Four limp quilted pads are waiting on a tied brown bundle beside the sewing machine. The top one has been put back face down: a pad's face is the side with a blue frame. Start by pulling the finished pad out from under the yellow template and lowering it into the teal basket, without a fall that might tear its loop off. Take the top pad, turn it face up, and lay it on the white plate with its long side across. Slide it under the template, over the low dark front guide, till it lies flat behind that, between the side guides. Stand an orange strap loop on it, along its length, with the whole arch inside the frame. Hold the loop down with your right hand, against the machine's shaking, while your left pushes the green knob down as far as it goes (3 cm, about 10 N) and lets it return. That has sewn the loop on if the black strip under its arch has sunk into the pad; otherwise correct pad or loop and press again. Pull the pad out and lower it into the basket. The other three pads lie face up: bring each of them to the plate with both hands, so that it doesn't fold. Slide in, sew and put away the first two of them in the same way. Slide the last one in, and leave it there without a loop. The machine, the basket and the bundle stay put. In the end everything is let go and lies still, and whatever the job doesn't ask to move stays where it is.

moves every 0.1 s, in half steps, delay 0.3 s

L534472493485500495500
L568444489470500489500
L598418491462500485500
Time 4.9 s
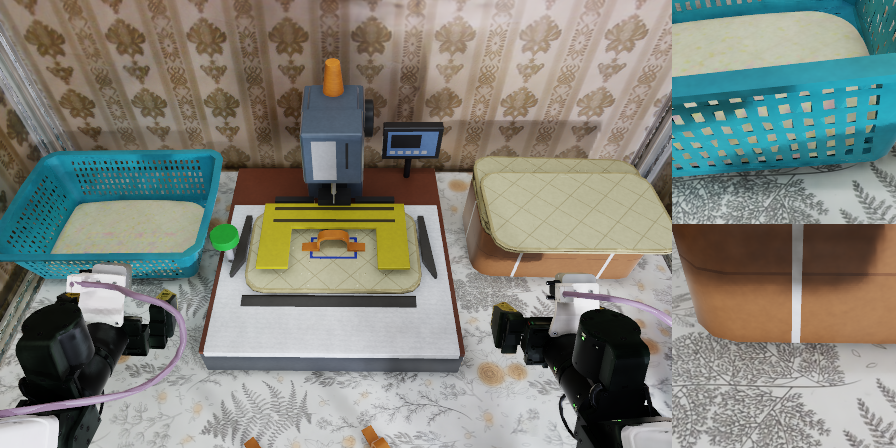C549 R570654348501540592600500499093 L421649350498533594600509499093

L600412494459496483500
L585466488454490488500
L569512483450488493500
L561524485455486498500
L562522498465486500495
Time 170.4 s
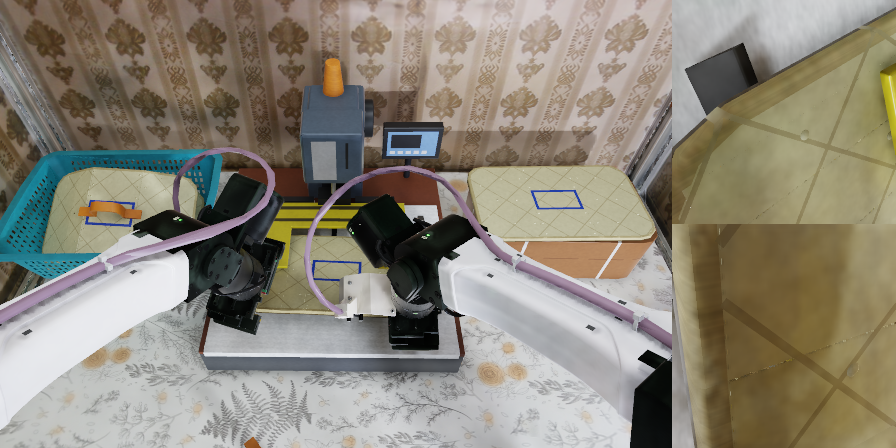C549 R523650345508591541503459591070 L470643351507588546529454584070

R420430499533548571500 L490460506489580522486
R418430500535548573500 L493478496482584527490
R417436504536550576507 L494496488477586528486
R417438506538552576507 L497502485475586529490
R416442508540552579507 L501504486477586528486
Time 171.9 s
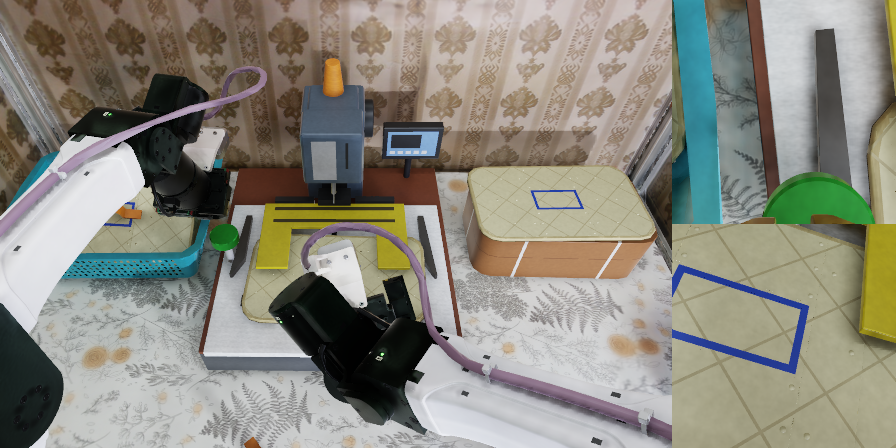C549 R501638342502555584597478512091 L450631376508589545599499486003

R462532485510504527500 L538516457478516489500
R461520489508498520500 L540516458476510486500
R461504493506494518500 L540516458477508485500
R457488501506494518500 L537514461479506485500
R457486499504492517500 L528516467482504488500
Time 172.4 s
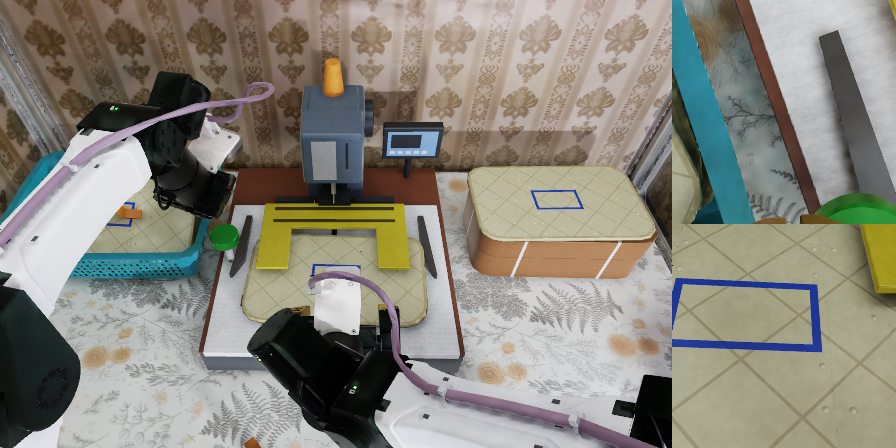C549 R499644339508548587600492495091 L449633378507590542594508467000

R460488497503492515500 L522514474486502491500
R460490497501490513500 L516510483489502493500
R464492498502492511500 L512504490495500497500
R471494500500492508500 L507500497
R479494501498494508500
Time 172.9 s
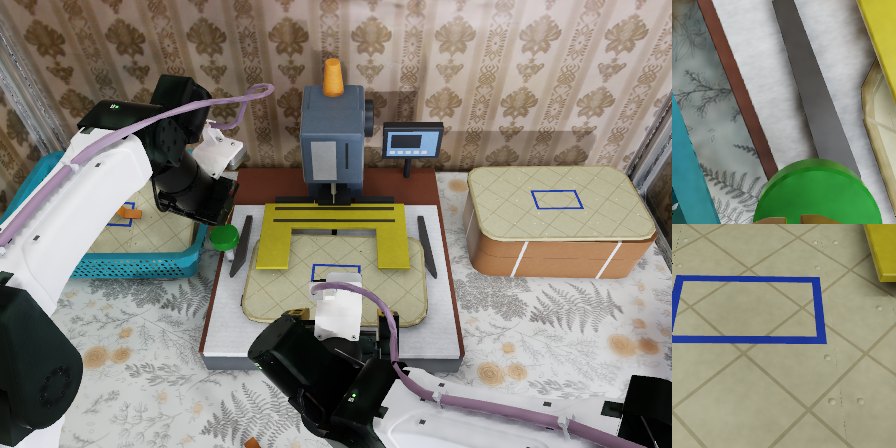C549 R498645339507546588600496494091 L452634374513593535593500465000

R483492502499496506500
R487492503 L498496502
R493494503 L498496502
L498498502
R500504498 L498498502
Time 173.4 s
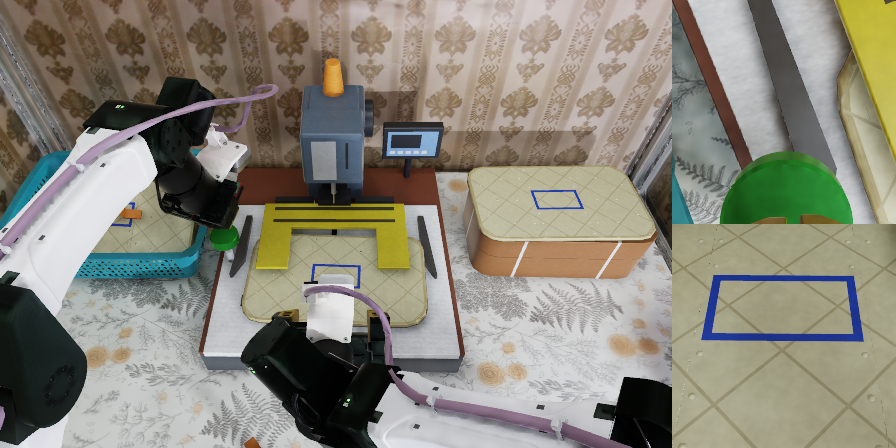C549 R495644339503546589600500496091 L453635373514593533593498465000

L498498502
L498498502
L498498502
L498498502
L498498502
R504524491
R504550484
R506566483
R510578484
R512570490
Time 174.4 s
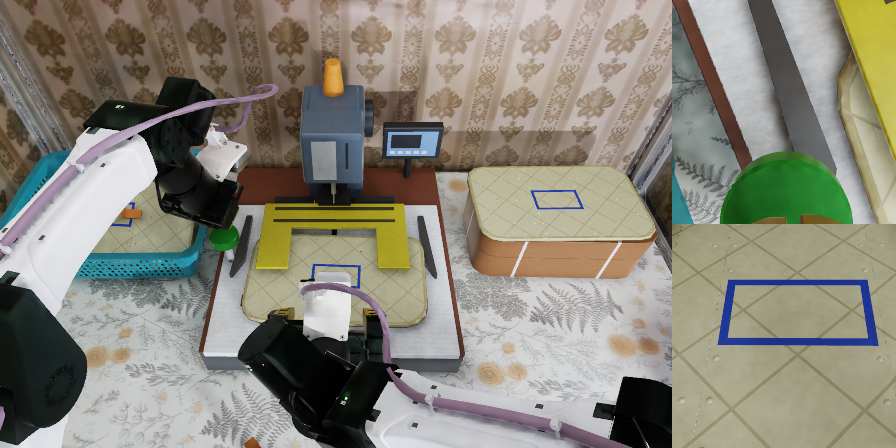C549 R493644339502546589600501497091 L453635373514593533593498465000

R511558496
R511536498505502503500
R511520498
R513516497
R515518497
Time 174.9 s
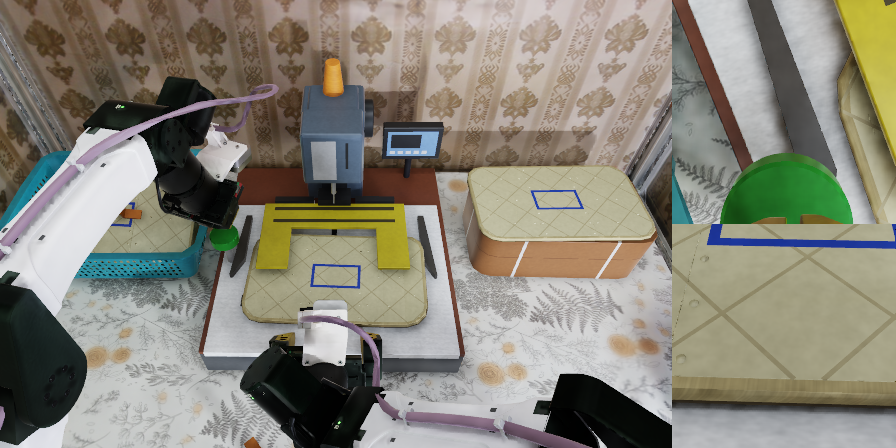C549 R493657337502548588600500498091 L453635373515593533593498465000

R516518510 L498496500
R517518524497502493500 L498496500
R516518538497500493500 L498496500
R512516548495500493500 L500496500
R512514558495500495500 L500494500
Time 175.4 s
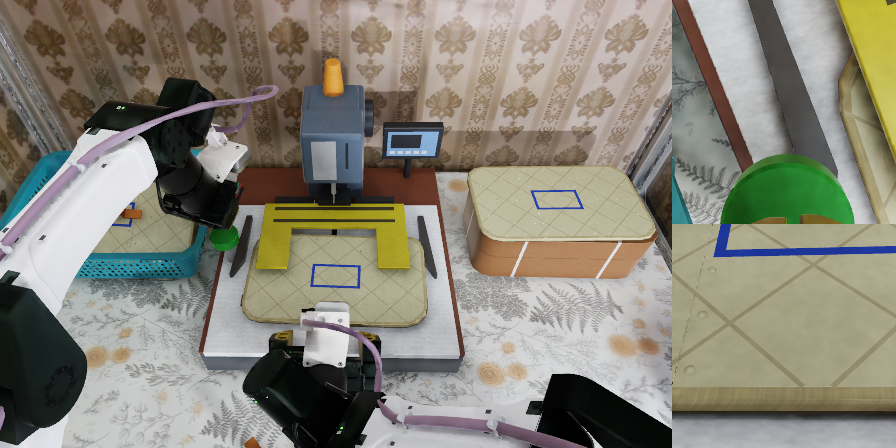C549 R492656337501545589600504498091 L453635373514593533594498465000

R509516559493500496500 L498496500
R508514555493498496500 L500496500
R506514555493498496500 L500496500
R507514553493496494500 L500496500
R507512553493496494500 L500496500
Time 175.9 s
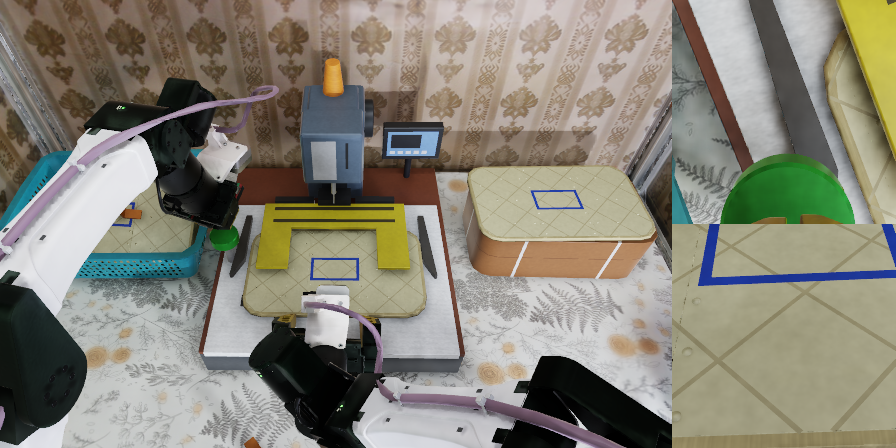C549 R493657345502543590600503496091 L453635373514593533594498465000

R507512551493496494500 L500496500
R507510551493496496500 L500496500
R508512539493496496500 L500496500
R509514525493496496500 L500496500
R507516514493496494500
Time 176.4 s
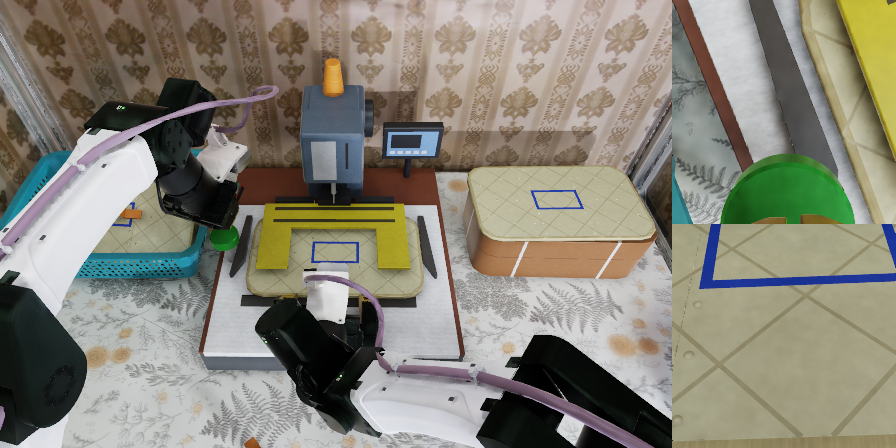C549 R493656354503544590600502496091 L453635373514593533594498465000

R506514512493496496500
R506514512493496496500
R506514512493498496500
R508514510495498497500
R508514510495498497500
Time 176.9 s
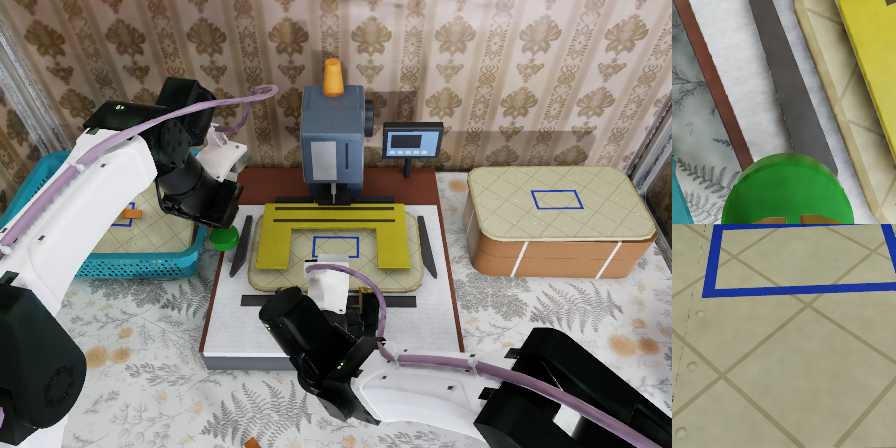C549 R493656356502544590600502496091 L453635373514593533594498465000

R508512510
R508512510
R508512510
R508512510
R508512510
R509494498
R507474485
R508444473
R508414463
R506400456497486497500
R496388456500476500500
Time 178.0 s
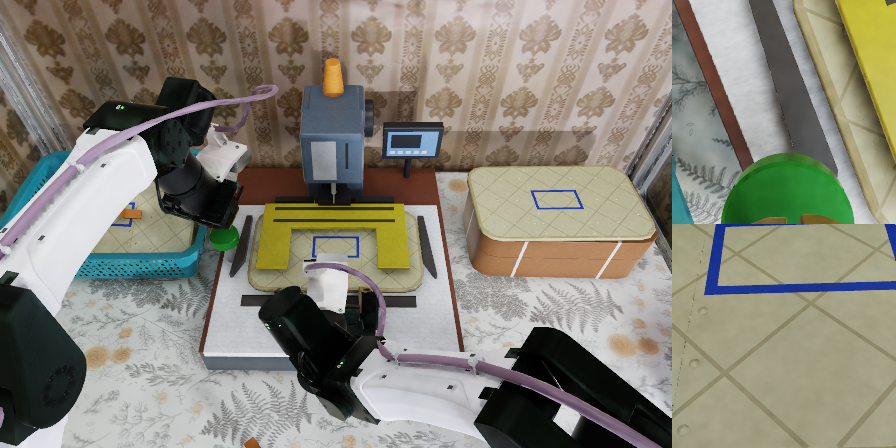C549 R493656356502545589600501497092 L453635373514593533594498465000

R486408452500456498500
R484444443498438491500
R481472440497428487500
R475470449498422489500
R468454458503420497500
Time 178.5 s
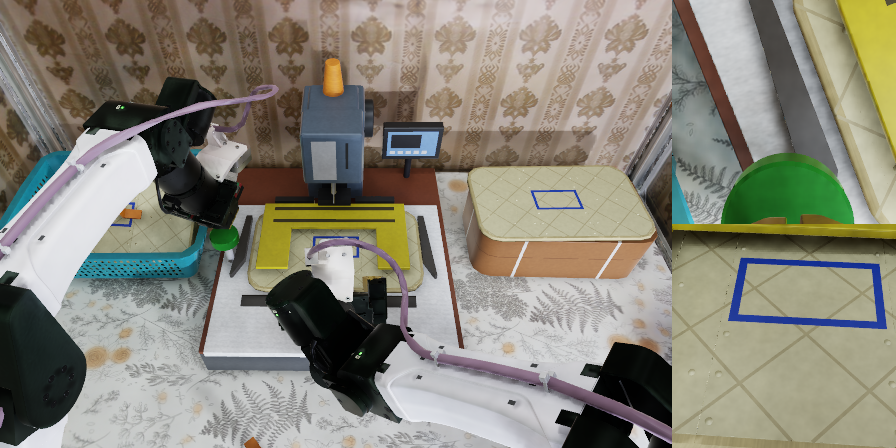C549 R494645350493549587600498509092 L453635373514593533594498465000

R470440460506418501500
R467438456508416502500
R466442451506416501500
R467448447506414501500
R472456440503414497500
